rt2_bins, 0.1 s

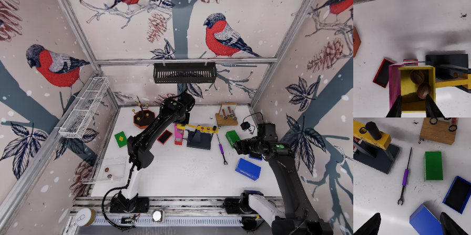R 255 -292 216, 55 15 -82, 27 -96 0, 76. L 410 29 223, 43 -5 -90, -17 -99 -2, 28. Camera -121 34 899, 64 2 -77, 1 -100 -2

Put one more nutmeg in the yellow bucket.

0 128 128 128 128 128 128 39 120 143 130 131 126 127 156
